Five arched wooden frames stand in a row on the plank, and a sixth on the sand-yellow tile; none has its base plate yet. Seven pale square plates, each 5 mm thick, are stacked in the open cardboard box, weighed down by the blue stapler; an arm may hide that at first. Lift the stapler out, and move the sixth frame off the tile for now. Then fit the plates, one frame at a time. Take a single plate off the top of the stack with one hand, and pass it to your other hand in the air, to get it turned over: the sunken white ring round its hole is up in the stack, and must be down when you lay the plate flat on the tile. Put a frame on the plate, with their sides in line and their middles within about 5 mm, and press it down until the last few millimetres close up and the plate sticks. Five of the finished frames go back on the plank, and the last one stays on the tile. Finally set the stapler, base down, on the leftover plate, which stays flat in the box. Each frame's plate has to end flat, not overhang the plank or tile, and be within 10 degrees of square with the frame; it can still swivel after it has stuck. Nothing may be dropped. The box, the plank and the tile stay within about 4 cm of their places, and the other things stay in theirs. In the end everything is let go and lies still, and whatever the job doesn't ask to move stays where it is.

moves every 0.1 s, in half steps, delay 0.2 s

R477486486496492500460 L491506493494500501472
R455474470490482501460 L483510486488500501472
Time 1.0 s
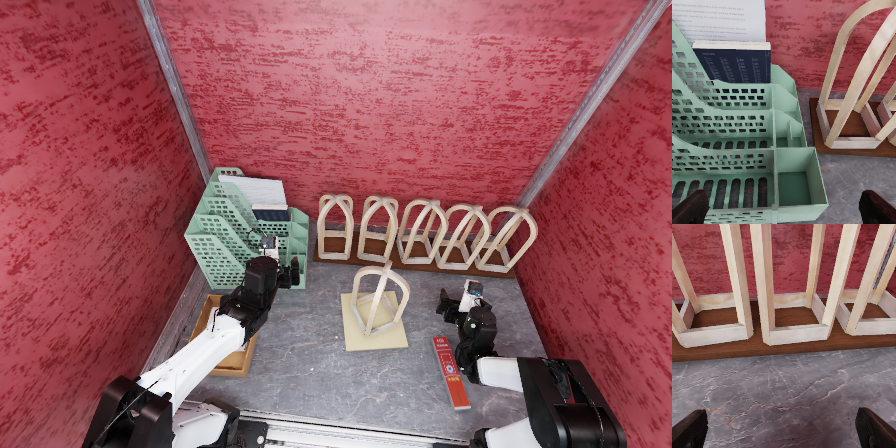C547 R601692361520525595598496480088 L464667374508536593600494493089

R444466463490480501470 L478512482486500501485
R434466458486474501491 L466512475480498502500
R427488453476472500495 L459514468476498502500
R423494449470470501500 L454518462470498503500
R438498460476476500500 L465510467476500502500
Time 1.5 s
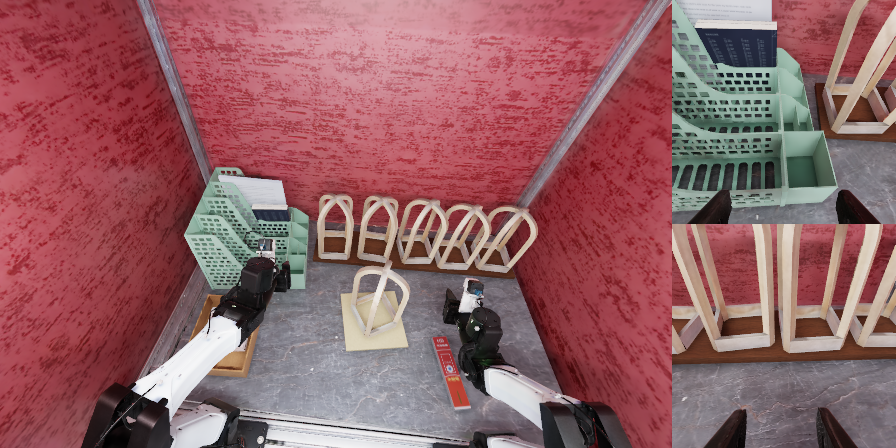C547 R594683357511525596599497489040 L460671371508544589600495494061

R438488464476476498500 L467512467474500502500
R436484462476474498500 L462516463472500503500
R424470457478470498500 L454518460468500503500
R441470465484476500500 L465510465476502502500
R439476468480474498500 L466512461474504502500
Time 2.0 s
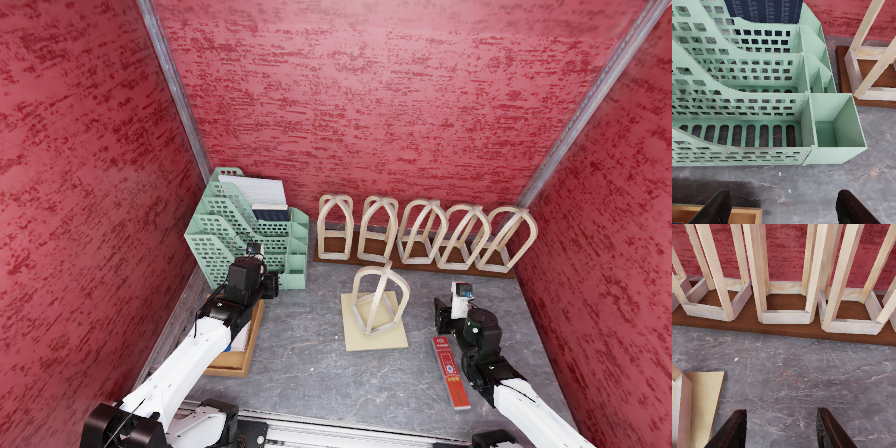C547 R581680349496537593600497506040 L451676365505560580600495498061

R433482466478472496500 L464516457470504503500
R418470465478468496500 L454516454466502505500
R412462466480466496500 L451518452464502505500
R415462468480466496500 L451526448460504504500
R421470469477468494500 L455532448460504504500
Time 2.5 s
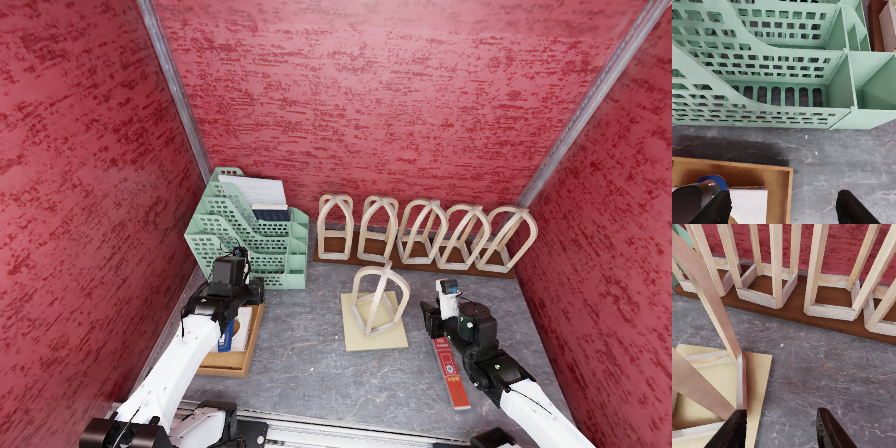C547 R567674344480547586597498523040 L442680358502573568600496502061

R448490477481476494500 L453536444456504502500
R474500482485486495500 L455532444458504502500
R493506487492494497500 L457526448460504502500
R493500493496496498500 L476516460472506501500
R492492497 L483514465476508500500
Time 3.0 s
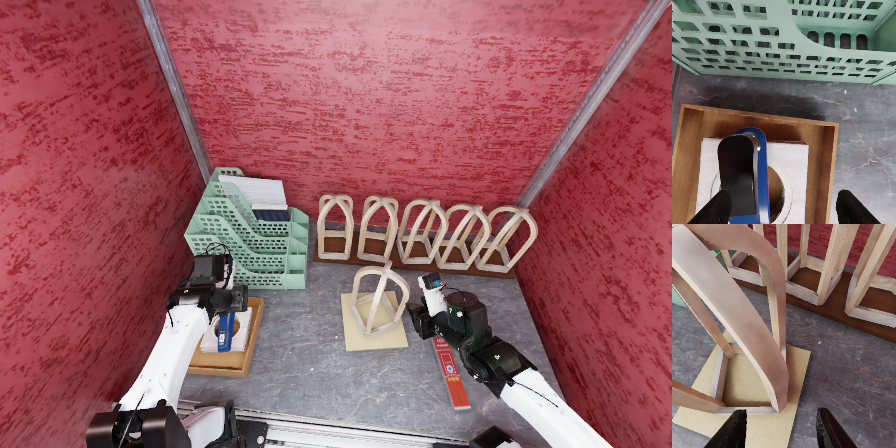C547 R557670341470555578593499537040 L431687350499587549600498506061

R492490497 L483510469480506500500
R492488499 L477508474480504500500
R494490501 L482506478482504500500
R496494500 L486504479484504500500
L488504481486504499500
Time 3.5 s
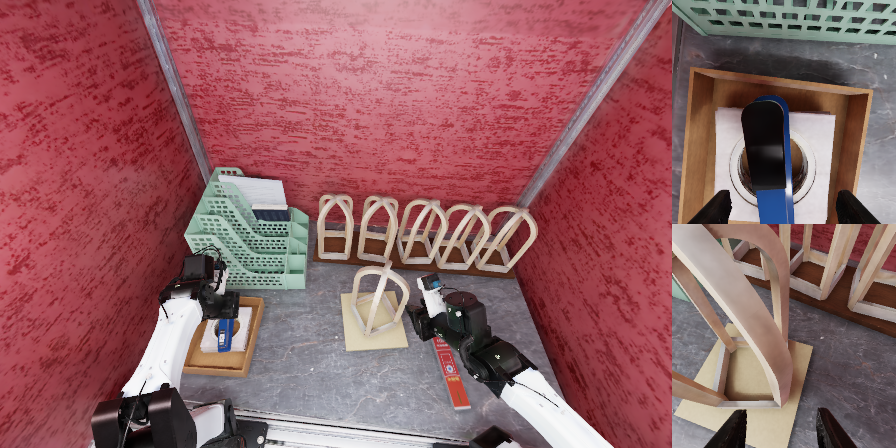C547 R556670340469556577592499538040 L426690345499593536600499506061

L488502481488502499500
L486502483488502499500
L488500483488502499500
L493498489490504499500
L497496490494504501500
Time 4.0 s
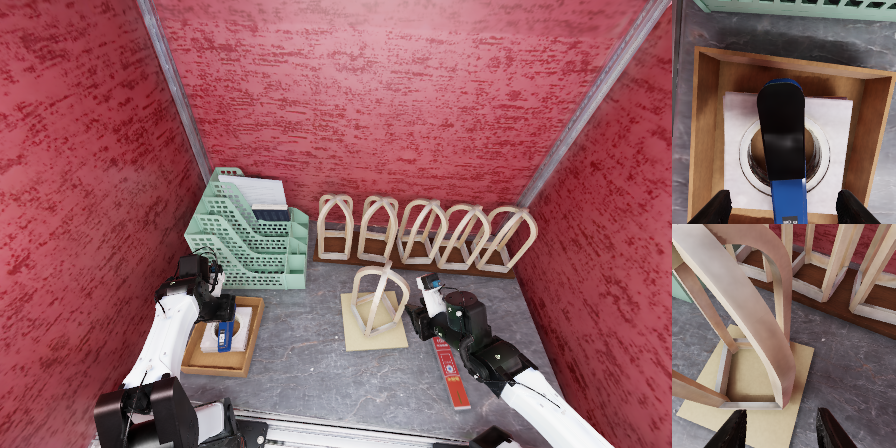C547 R556669340468556577592499539040 L423692342499596529600499506061

L499496492
L499494494
L499494494
L499494494
L499494494
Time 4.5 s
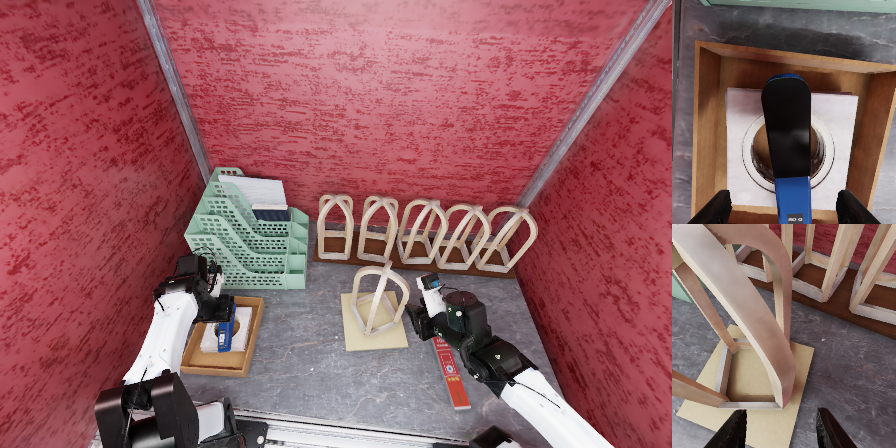C547 R556669340468556577592499539040 L422692341499596527600499505061

L498496496
hold
hold
hold
hold
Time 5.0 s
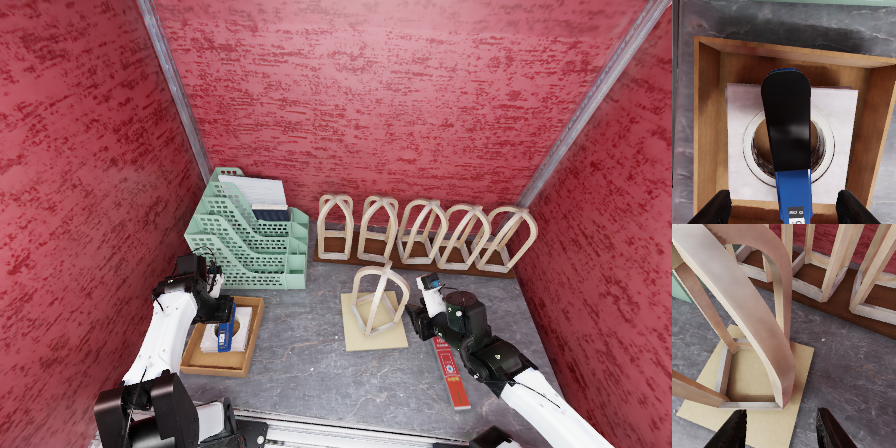C547 R556669340468556577592499539040 L422692340499597526600499504061

hold
R492514519500500500504 L500500502500498500494
R483530536 L500500502500498500494
R478536548 L502522504500492500500
R480528546 L505542506500486498500
R484516540506502503500 L507556507500482498500
R487508533509502505500 L509558505498482498500
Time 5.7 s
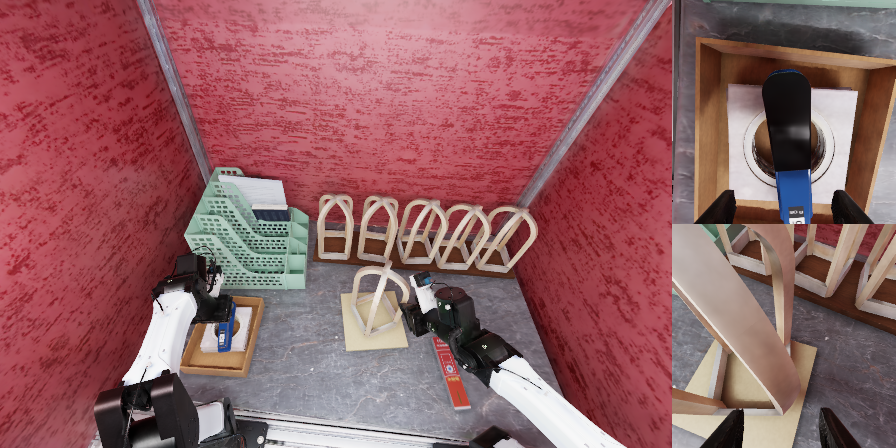C547 R554675344469559575592498539043 L422692341499596527600499505056

R492502521506502503500 L505548510500486500500
R497498512506502503500 L501540512502490502500
R499498506 L499536510502492502500
R500500504 L501534508
R500502502 L503534506
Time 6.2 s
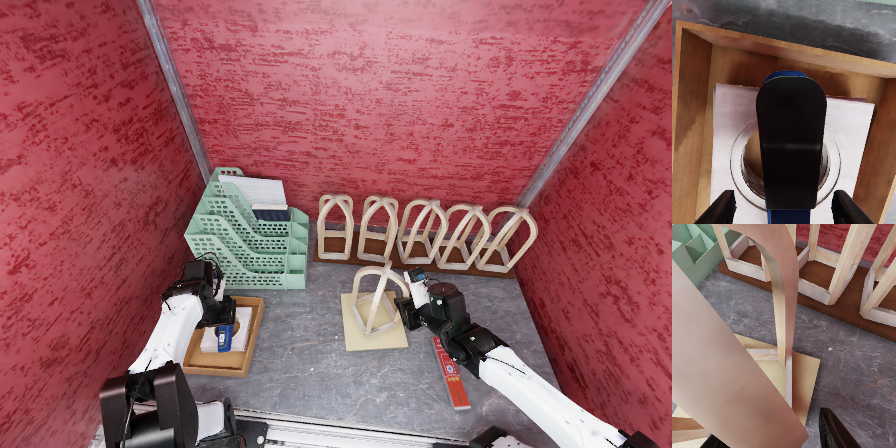C547 R551676349469557576592498539043 L423700342498596526599498512056

R502504502 L502534504
R502506502 L502534504
R504508500 L502528502
R504510498 L502522500
R502506498 L504518498
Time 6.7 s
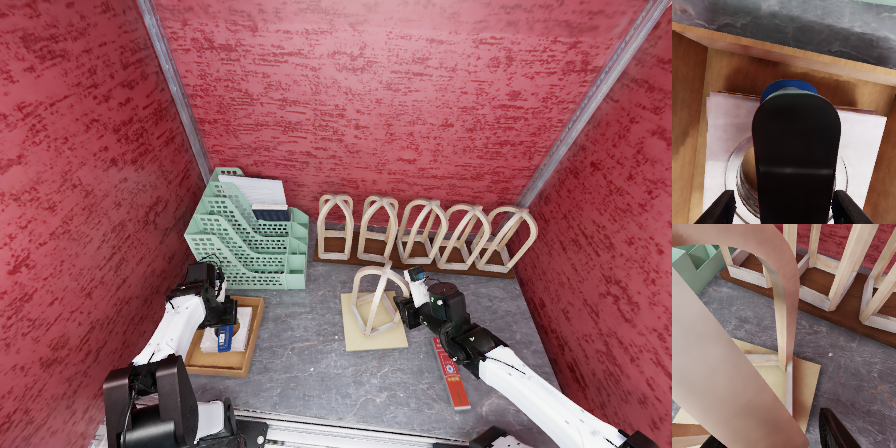C547 R551676349468555577592498539043 L423703343498596527599499513056

L504518496
L503518494
L503518494
L503516494
L502510498
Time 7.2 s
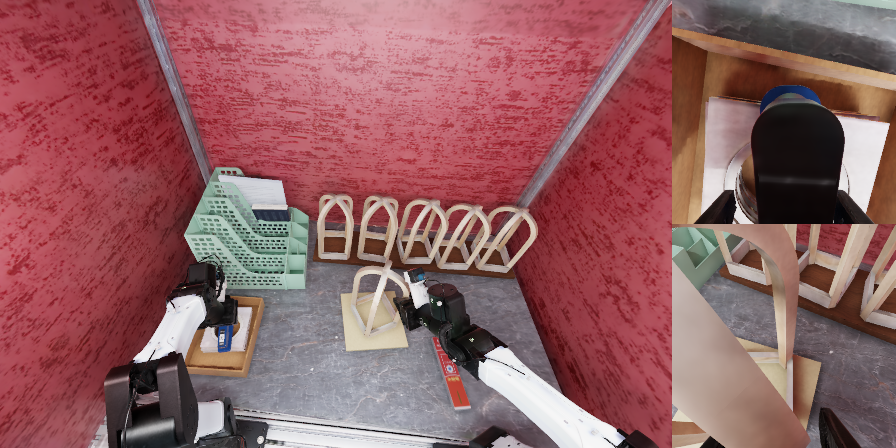C547 R551677349468556577592499539043 L423704344497596527599499514056

hold
hold
hold
hold
hold
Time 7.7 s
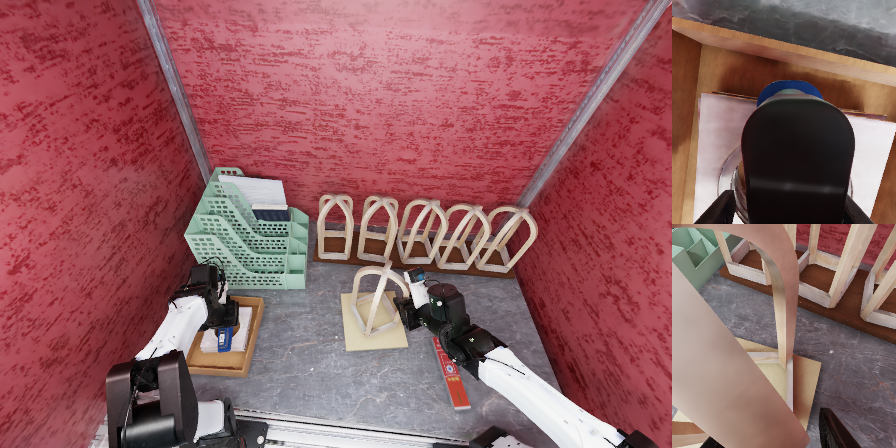C547 R551677349468556577592499539043 L423706343497596527599499514056

R500500500500500500460 L502500498498500498460
R500500500500500500460 L502500498498500498460
R500500500500500500478 L500500498498500500464
R500500500500500500481 L500500498498500500477
R498500500498498500481 L500500498498500500477
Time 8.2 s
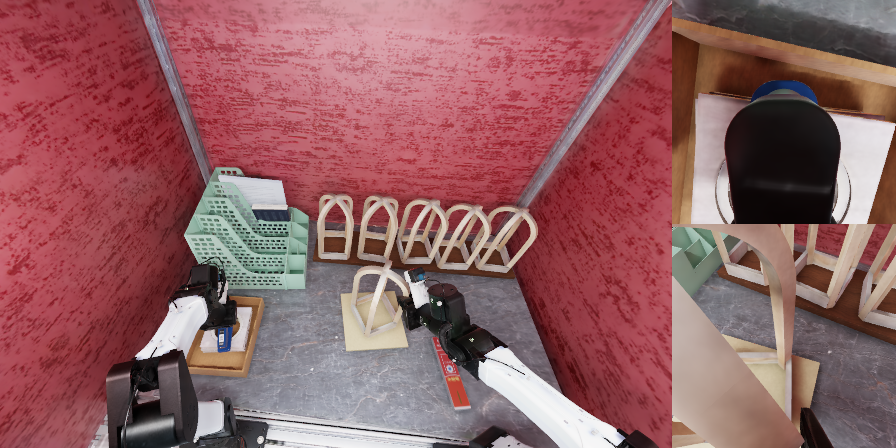C547 R551676349469556577592499538021 L423706343497596527599499514024

R498500500498498500481 L500500498498500500477
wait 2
R500494500
R500490500
R493460495500496500490 L498490498
R487432491500492500490 L498480500
R483418490502490502490 L498476500
R458422482506478503490 L506448499502502500490
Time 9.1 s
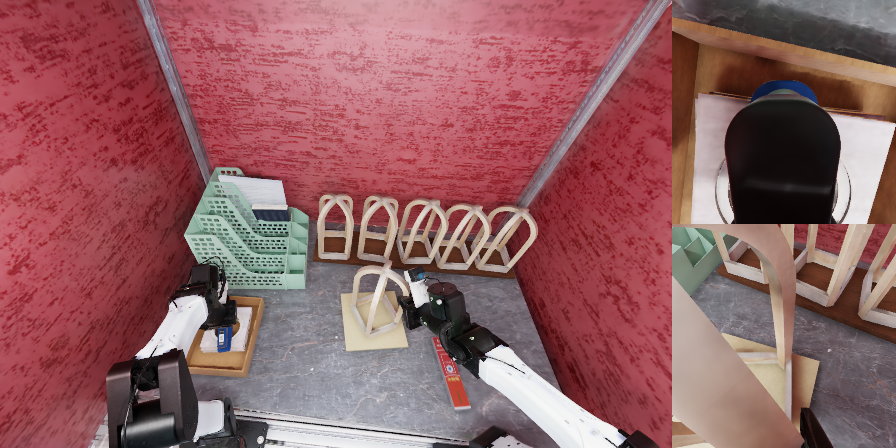C547 R552676349469558576592499538021 L423706343497597526599499514024

R437440470509468505490 L514422503506504499490
R430456464509464505490 L519408508510504501490
R426460463511462505490 L545420504514510501490
R427456467513460507490 L566440494514514499490
R425454471515460509490 L579456487512516497490
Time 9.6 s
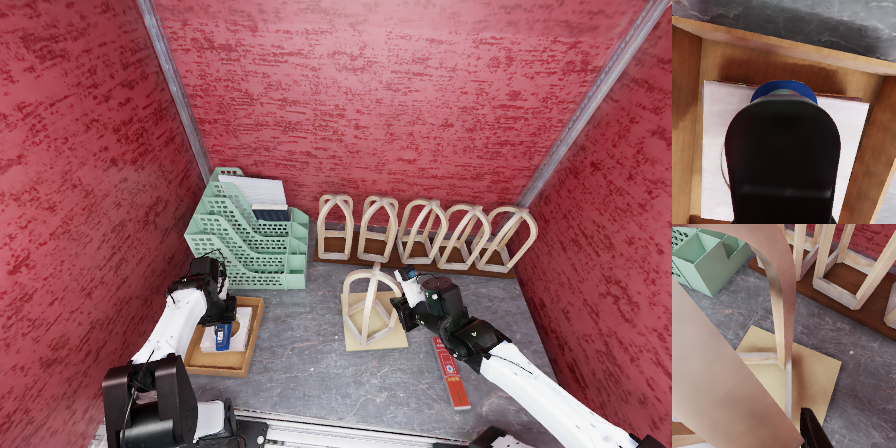C547 R543671344461561568586499551021 L425698342498597522599499512024

R421454471513460511490 L582464498512516497490
R417456472513458511490 L581470508512516495490
R417458472513458511490 L582472518512516495490
R415460472513458511490 L576476539512516495490
R415458472513458513490 L574480559512516495490
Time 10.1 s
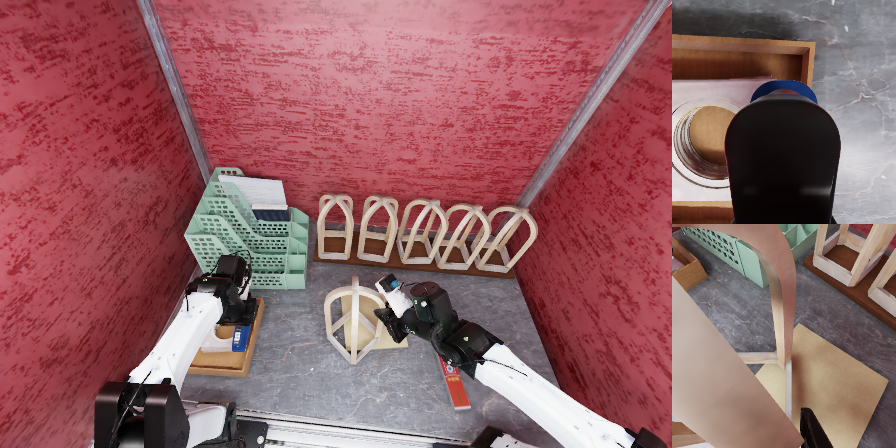C547 R531672336446562557572500569021 L442694339502597522600498497024

R413454474513458513490 L569486570511514493490
R411452472515456515490 L561504573514514495490
R409450470516456517490 L555518575516514497490
R413452470514456517490 L551526574516512497490
R409452468514454517490 L543530568518510496490
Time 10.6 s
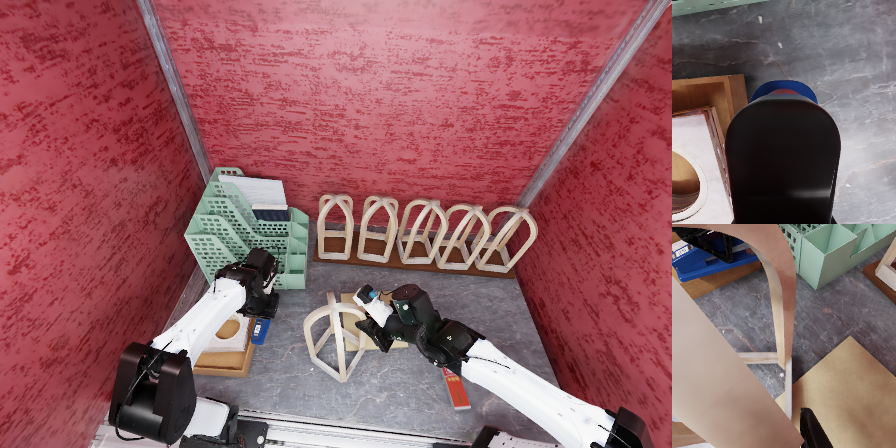C547 R519673330436563543556501583021 L454696344505598519599498485024

R402454465514452517490 L534528565522508496490
R413454468514456517490 L526518558522506496490
R412458464512454517490 L518522544518504496490
R417460468512456517490 L513526531514504497490
R419460467510458517490 L508524523514504497490
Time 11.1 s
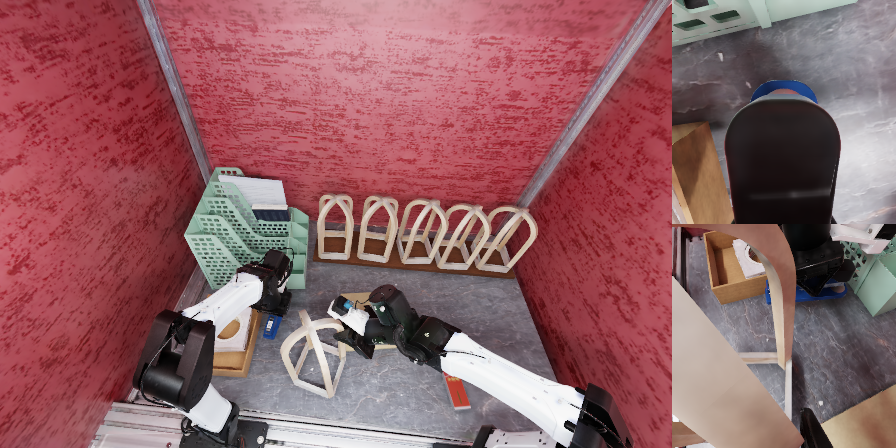C547 R504674323427563525534501594021 L461706352505598519598499479024

R435474472510466517490 L508520521514502497490
R452484480510474517490 L508514523514502497490
R463488487508480517490 L510510525514502497490
R469490491507484515490 L510504523514502497490
R475494490505486514490 L508502519512502497490
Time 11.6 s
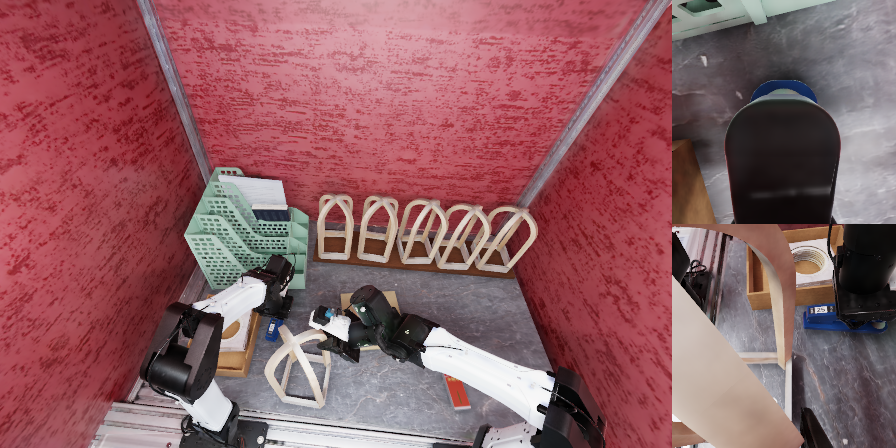C547 R493675318422561511515501599021 L461713353505598520598499479024

R481498490505488514490 L508498519512502495490
R485500491505490512490 L508500517512502495490
R485500491505490512490 L505500516510502495490
R485502491503492512490 L505502514508502497490
R487506491503492510490 L505504512508502497490
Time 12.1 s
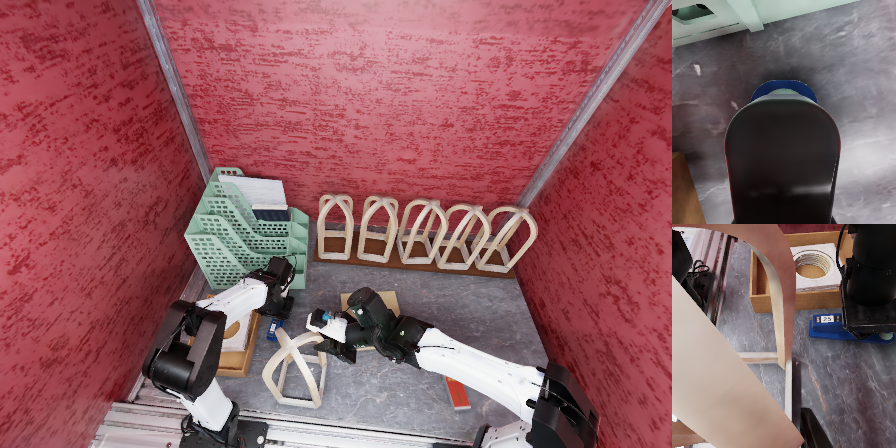C547 R491678318420560509512500599021 L462715354505597522598500479024

R489504491503492508490 L505504510506502497490
R491502491501492506490 L503504508506502497490
R491502491501492506490 L503502506
R493502491501492506490 L502502504
R493502491500494504490 L502502504
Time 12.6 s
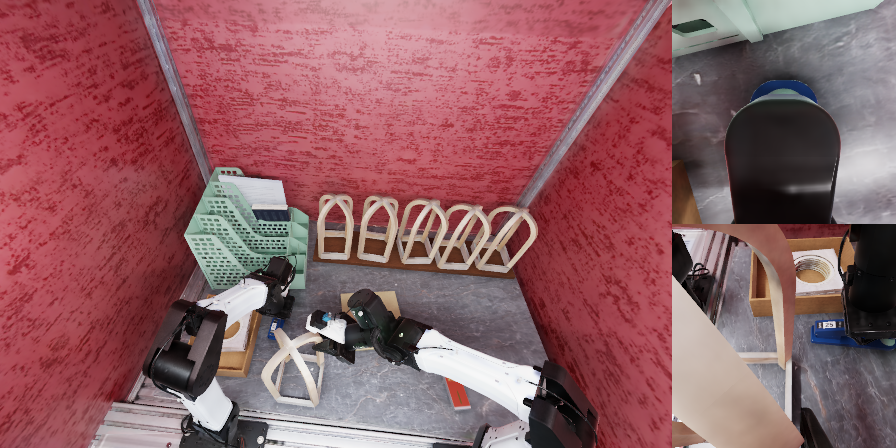C547 R490678318419558510511499599021 L462715355506597524598499479024

R493502491500494504490 L502502504
R495500490500494504490
R495500492
R497500494
R498498496
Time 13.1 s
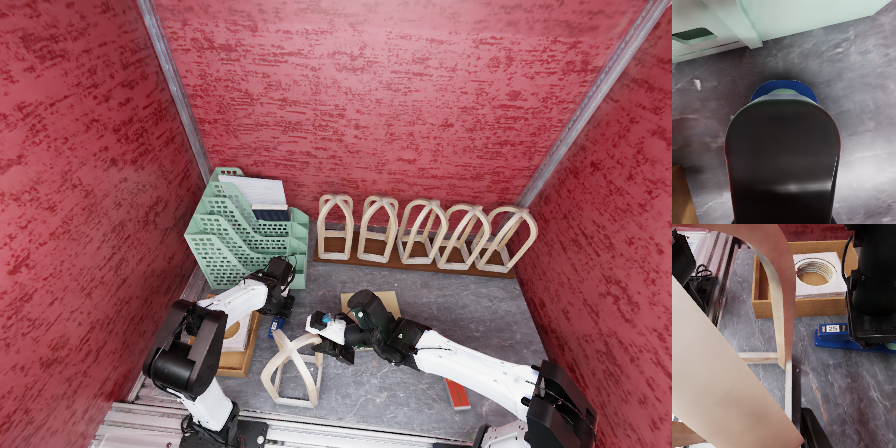C547 R490679317418556509509499600021 L462715356506597525598499478024

hold
hold
hold
hold
hold
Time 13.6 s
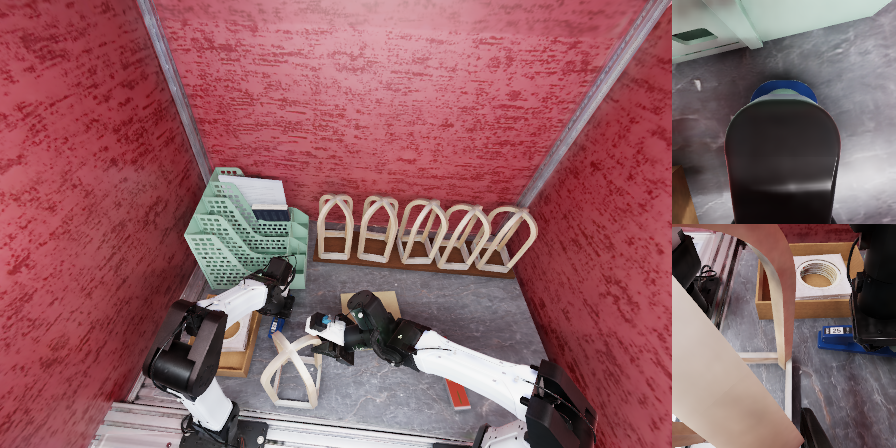C547 R490679317417556507508499600021 L462715356506597525598499478024

hold
R500498500500500500531 L500500498500502500522
R500498500500500500531 L500500498500502500522
R500498502500502500525 L500500498500502500519
R502502504 L502494504
R505502506 L503492506
R504502504 L503492506
R504502504 L501492506
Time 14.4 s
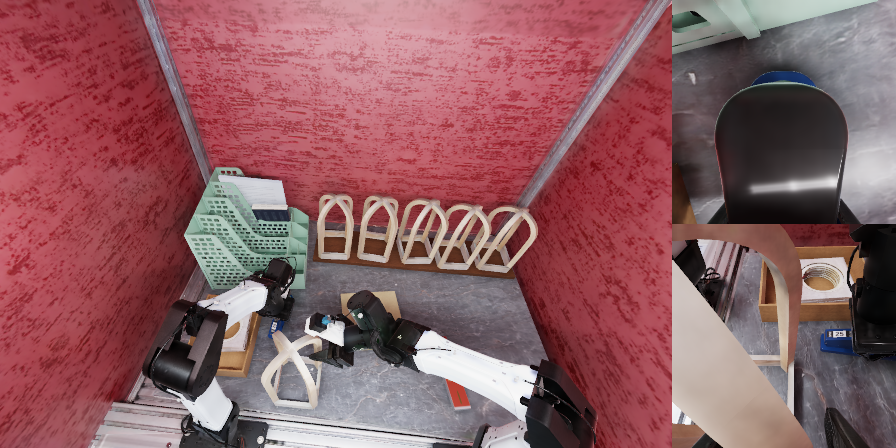C547 R489678316417555506507499600050 L462716355506597524597500477045

R504502504 L503492506
R509500505500506498500 L500464502
R513496505500508498500 L500434498
R512496503500508498500 L500436498
R518490500500510498500 L493428487500502500500
R522486500500512500500 L485432471492508503500
R524484500500512500500 L481432466490510503500
R544472500500522500500 L468444459490524503500
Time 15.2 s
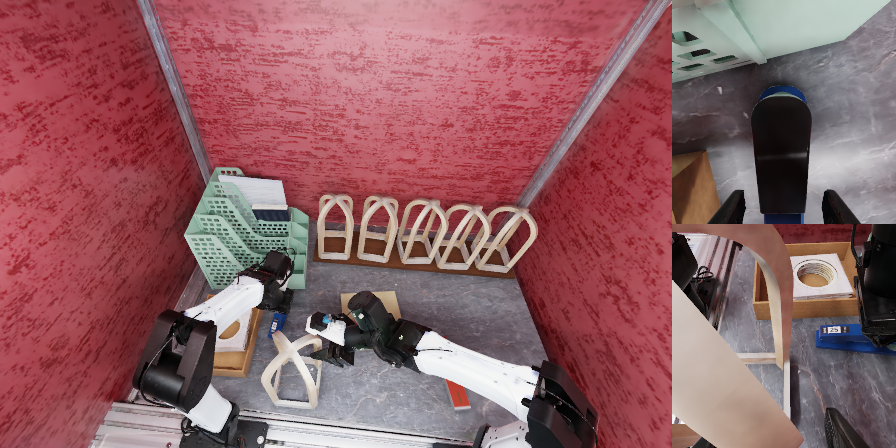C547 R490678317417556509510499599050 L462706356507596528597499477045

R564462500500532500500 L453468448486538505500
R574458523501528506500 L450492442485544507500
R571460548501520512500 L457502446484546505500
R567474570501512514500 L465508449486546505500
R559488573500502516500 L467512451486544505500
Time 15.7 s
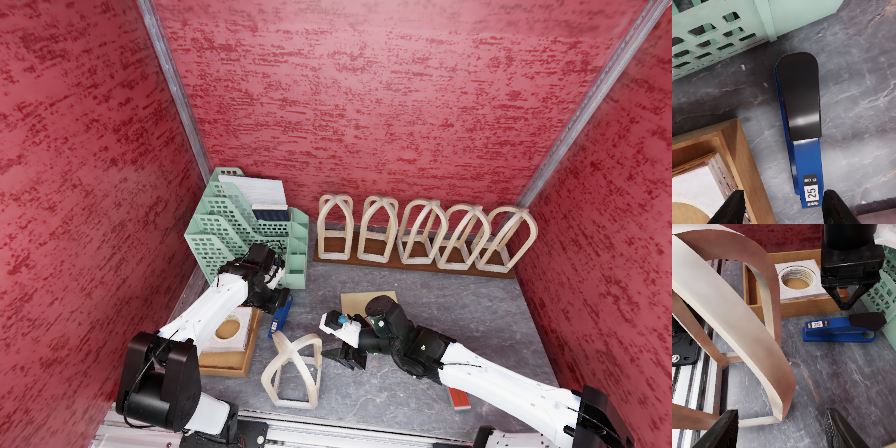C547 R498671317417552521522497597050 L455696351509597524592500462045

R546480566504490520500 L469512453486544505500
R536474565508482525500 L470512455488542503500
R520482546508482519500 L478510462488534503500
R519472548510480523500 L478510462490532503500
R521460554514480525500 L478508462488534503500
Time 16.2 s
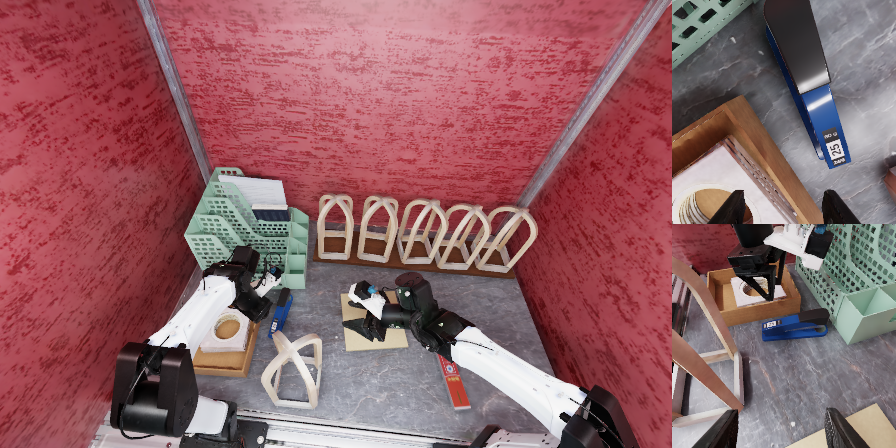C547 R511669334415545526530501595050 L448697346511598517581501441045

R527454570515480529500 L472508458488536503500
R524460558514484523500 L478508462490530501500
R523460554514482525500 L478508462490532501500
R525458556514480525500 L478508462490532503500
R532458567513480527500 L474510460488536503500
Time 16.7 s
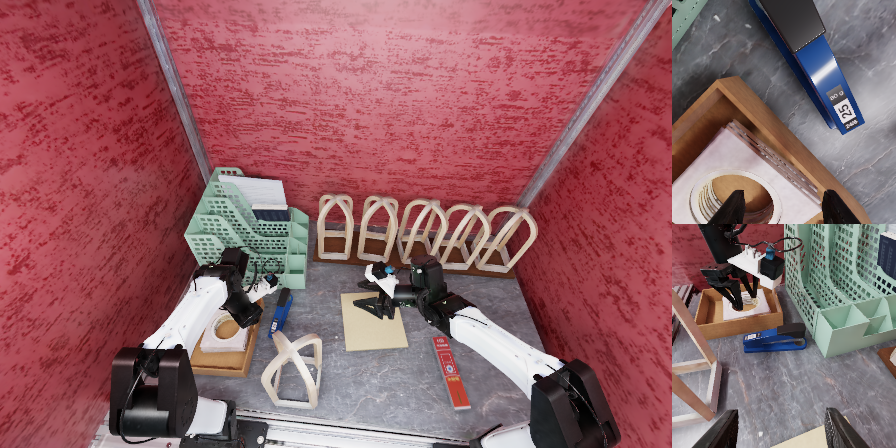C547 R517667346409535524526502597050 L444697342511599513570502428045

R529466555512484523500 L481510464488530503500
R529466552510484523500 L478510462488530503500
R531466553510482525500 L476510462488532505500
R537462569509484527500 L470510459488534505500
R535470557506488522500 L476508462490528505500
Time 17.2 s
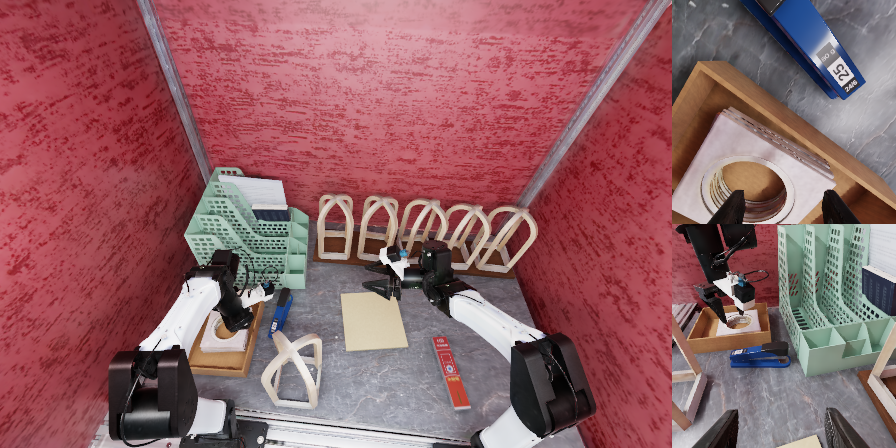C547 R523663358404520518519500598050 L439697339510599509554502416045

R535470555506486522500 L476508462490530505500
R535466555506484522500 L477508464489532507500
R536466561506486524500 L472510462489532507500
R539474555504488520500 L475510464489528507500
R529478531503490514500 L470510461489532507500
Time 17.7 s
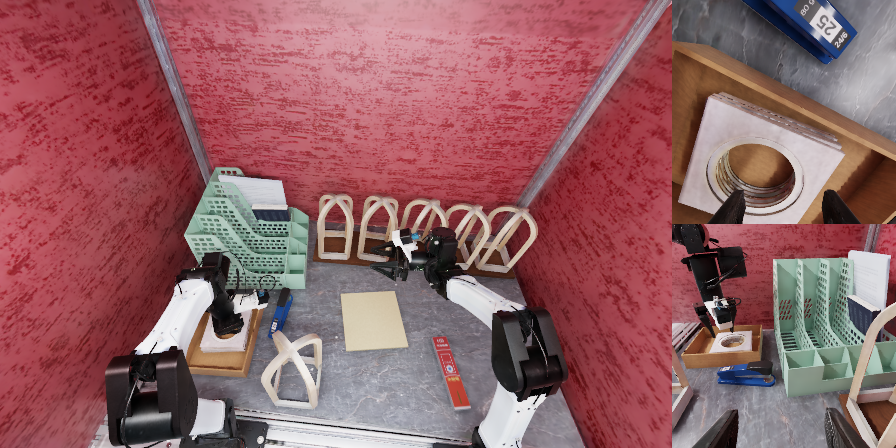C547 R529659371401506513513498599050 L434697336508599507538503408045

R515478513503492508500 L468510461489536507500
R508480501504494504500 L468508459489536507500
R508486503 L481508464488528505500
R509494505 L485508465488524505500
R509498507 L487508467490522503500
